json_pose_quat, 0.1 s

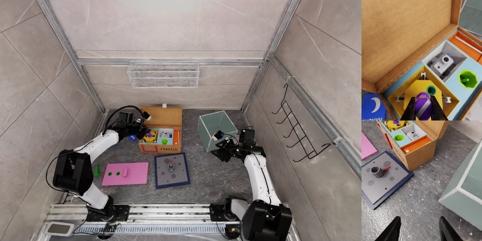R 267 -242 200, 47 60 -65, 79 -62 -1, 50. L 416 145 169, 53 -52 -67, -69 -72 1, 18. Camera -131 -48 905, 65 -1 -76, 0 -100 1
{"right": {"position": [0.267, -0.242, 0.200], "rotation": [0.186, -0.817, -0.395, -0.377], "gripper": 0.050}, "left": {"position": [0.416, 0.145, 0.169], "rotation": [0.154, 0.849, -0.341, 0.374], "gripper": 0.018}}

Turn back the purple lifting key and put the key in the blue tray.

{"right": {"position": [0.267, -0.242, 0.201]}, "left": {"position": [0.415, 0.145, 0.169], "rotation": [0.095, 0.888, -0.218, 0.394], "gripper": 0.000}}
